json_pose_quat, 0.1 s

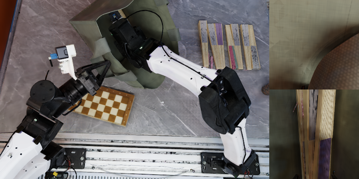R 443 65 111, 74 17 -65, 45 -84 30, 35. L 256 118 251, 71 -71 -3, -43 -46 77, 18. Camera -2 22 817, 31 2 -95, 3 -100 -1
{"right": {"position": [0.443, 0.065, 0.111], "rotation": [0.038, 0.864, 0.280, 0.417], "gripper": 0.035}, "left": {"position": [0.256, 0.118, 0.251], "rotation": [0.516, 0.717, 0.037, 0.468], "gripper": 0.018}}

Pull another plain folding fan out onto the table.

{"right": {"position": [0.459, 0.054, 0.109], "rotation": [0.081, 0.849, 0.254, 0.456], "gripper": 0.000}, "left": {"position": [0.255, 0.118, 0.251], "rotation": [0.516, 0.717, 0.038, 0.467], "gripper": 0.000}}
